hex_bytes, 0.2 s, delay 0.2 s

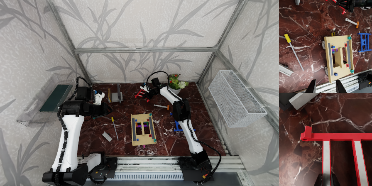R 31 836 649, -68 71 17, 44 21 87, 12. L -191 589 348, 43 81 40, 89 -46 -2, 27. Camera 888, -1 77 64, 100 1 0

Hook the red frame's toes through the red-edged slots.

8196A76AB893855B4AFE88EB8E0A6D615890933B4E
